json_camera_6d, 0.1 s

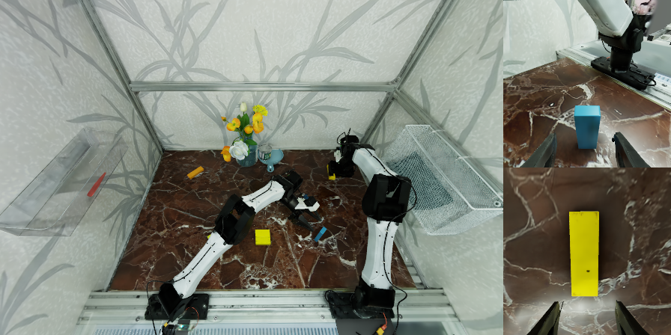R 419 38 949, 4 42 90, 99 11 -9, 55. L 245 219 740, 71 66 -26, -68 55 -47, 55. Camera 796, 0 -64 -77
{"right": {"position": [0.419, 0.038, 0.949], "rotation": [0.136, -0.899, 0.416, 0.990, 0.108, -0.092], "gripper": 0.055}, "left": {"position": [0.245, 0.219, 0.740], "rotation": [0.168, -0.513, -0.842, -0.684, 0.554, -0.474], "gripper": 0.055}}

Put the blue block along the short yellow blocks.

{"right": {"position": [0.420, 0.036, 0.947], "rotation": [0.139, -0.901, 0.411, 0.989, 0.109, -0.095], "gripper": 0.055}, "left": {"position": [0.255, 0.228, 0.736], "rotation": [0.164, -0.510, -0.844, -0.695, 0.547, -0.466], "gripper": 0.056}}
